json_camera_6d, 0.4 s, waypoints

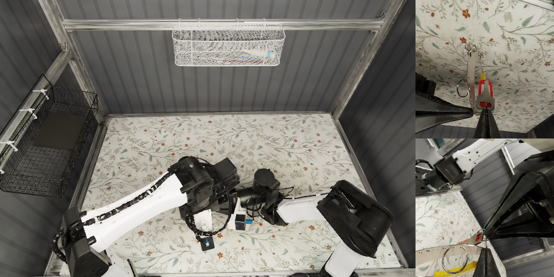R -1 205 737, -97 19 -13, -13 -92 -38, 2. L -28 208 711, -3 50 87, -97 19 -14, 3. Camera 884, -1 -63 -77
{"right": {"position": [-0.001, 0.205, 0.737], "rotation": [0.189, 0.350, -0.917, -0.131, -0.917, -0.377], "gripper": 0.002}, "left": {"position": [-0.028, 0.208, 0.711], "rotation": [0.239, 0.847, -0.475, -0.970, 0.194, -0.144], "gripper": 0.003}}

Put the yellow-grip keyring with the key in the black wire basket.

{"right": {"position": [0.002, 0.213, 0.740], "rotation": [0.122, -0.020, -0.992, -0.200, -0.980, -0.005], "gripper": 0.000}, "left": {"position": [-0.028, 0.208, 0.711], "rotation": [0.239, 0.846, -0.477, -0.971, 0.194, -0.142], "gripper": 0.000}}
